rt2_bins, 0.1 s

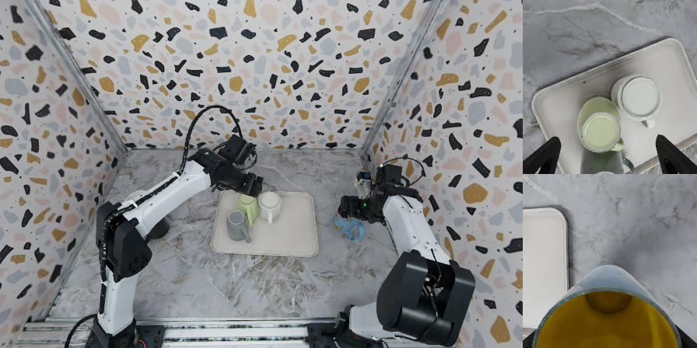R 331 -375 129, 39 9 -92, -6 -99 -12, 84. L 407 -27 169, 37 -33 -87, -43 -89 16, 87. Camera -59 -55 792, 64 -2 -77, -1 -100 2

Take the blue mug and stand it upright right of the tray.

0 128 124 127 125 129 130 137 129 127 128 131 127 126 23
